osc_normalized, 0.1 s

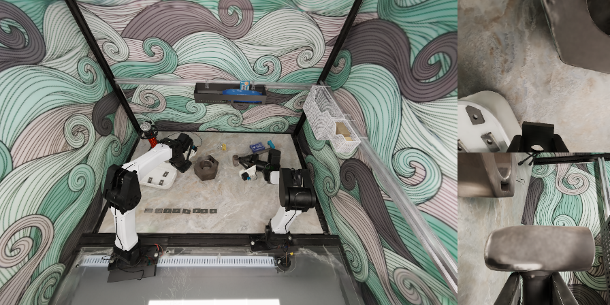R 381 -212 154, 55 81 -19, 17 12 98, 20. L 387 104 113, 22 1 -98, -64 -75 -15, 22. Camera -146 -61 882, 62 -10 -77, -12 -99 3

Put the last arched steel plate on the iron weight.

[0.000, 0.000, 0.000, 0.000, 0.000, 0.000, 1.00, -0.001, -0.089, 0.002, -0.007, -0.011, -0.024, 0.76]
